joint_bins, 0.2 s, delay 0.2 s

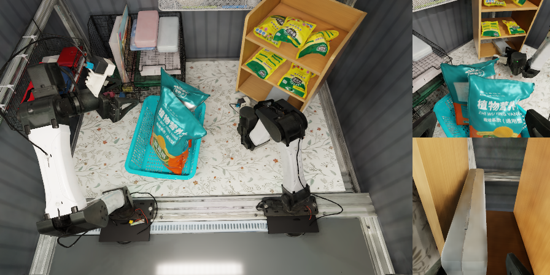R joints 25 125 41 73 69 -79, 417 -278 63, 71 -70 -10, 7 -7 100, 53. L joints 13 65 91 -72 54 39, 248 226 397, 58 -70 -42, -77 -64 2, 90. Camera -186 -5 936, 46 1 -89, -2 -100 -2

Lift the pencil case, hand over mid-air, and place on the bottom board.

128 119 131 83 124 157 171 128 128 128 128 128 128 255
